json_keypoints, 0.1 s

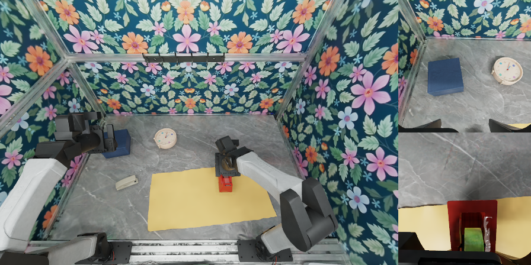R 284 -180 70, 38 3 -93, 1 -100 -2, 53. L 339 313 239, 74 3 -67, 4 -100 0, 74. Camera -51 -58 806, 63 -1 -78, -1 -100 0
{"right": {"points": [238.7, -182.7, 180.8, 283.6, -143.3, 70.5, 284.4, -215.9, 68.8]}, "left": {"points": [249.8, 309.5, 319.5, 340.7, 265.6, 239.4, 337.4, 359.6, 239.4]}}

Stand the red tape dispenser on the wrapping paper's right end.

{"right": {"points": [223.9, -218.0, 169.6, 265.0, -199.0, 57.3, 266.6, -230.7, 57.1]}, "left": {"points": [249.9, 309.5, 319.5, 340.7, 265.6, 239.3, 337.4, 359.6, 239.3]}}
